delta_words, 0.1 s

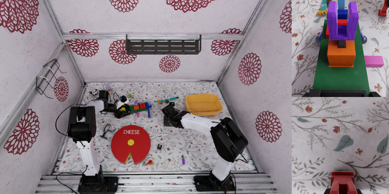R 164 836 485, 1 86 50, 100 0 -3, 22. L -120 810 556, 83 51 23, 27 0 -96, 60. Camera 885, 0 77 64, 100 0 0

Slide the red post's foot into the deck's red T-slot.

R up 22 tipaway 0 close 12 L up 39 tipaway 0 close 11
